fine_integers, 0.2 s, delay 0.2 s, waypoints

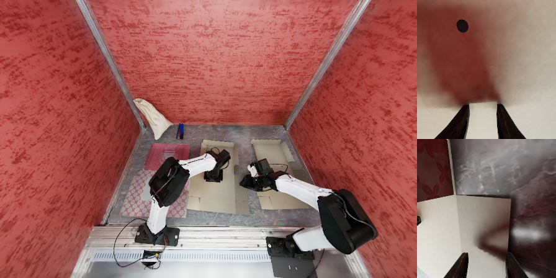R 269 -122 23, 16 45 -88, -3 -89 -46, 40. L 286 57 16, 1 -2 -100, -1 -100 2, 30. Camera -43 67 800, 63 4 -77, 8 -100 1
26929,-12246,2273,-26600,939,-2111,3970,28596,5671,1598,31174,-133,215,3021

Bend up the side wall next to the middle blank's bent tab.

26754,-9279,5812,-26180,821,-2072,4010,27926,5774,-604,31421,-203,-48,2972
